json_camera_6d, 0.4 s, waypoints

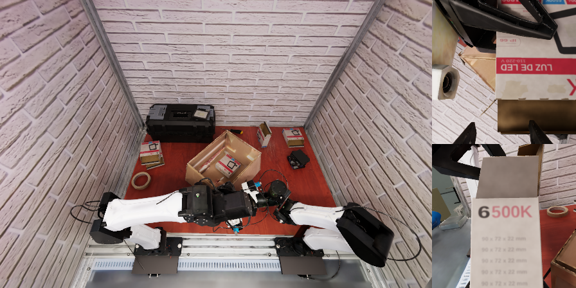R 61 235 694, -99 8 -7, -10 -62 77, 37. L 36 164 628, 26 -11 96, -83 49 28, 50. Camera 893, 2 -63 -78
{"right": {"position": [0.061, 0.235, 0.694], "rotation": [-0.020, -0.777, -0.629, -0.102, -0.624, 0.775], "gripper": 0.037}, "left": {"position": [0.036, 0.164, 0.628], "rotation": [0.497, 0.867, -0.035, -0.829, 0.486, 0.277], "gripper": 0.050}}

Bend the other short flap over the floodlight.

{"right": {"position": [0.061, 0.235, 0.694], "rotation": [-0.019, -0.777, -0.629, -0.104, -0.624, 0.774], "gripper": 0.035}, "left": {"position": [0.040, 0.174, 0.637], "rotation": [0.492, 0.870, -0.034, -0.831, 0.481, 0.279], "gripper": 0.050}}
